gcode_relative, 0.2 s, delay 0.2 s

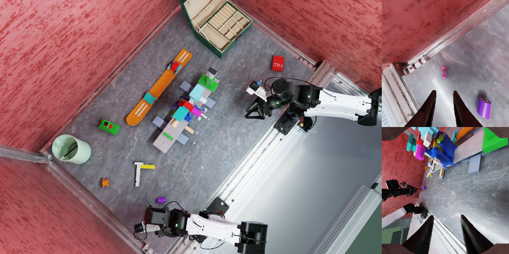R 160 -138 137, 45 73 -51, 24 -65 -72, 47. L 162 456 70, 21 47 -86, 82 -56 -11, 28. Camera 149 255 1323, 13 -16 -98, -77 -64 0

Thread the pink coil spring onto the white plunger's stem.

T1 G91 G1 X0.0 Y0.0 Z0.0 A0.0 B0.0 C0.0 S47.1
T2 G91 G1 X0.8 Y-0.3 Z-0.7 A0.0 B-0.1 C0.2 S28.8
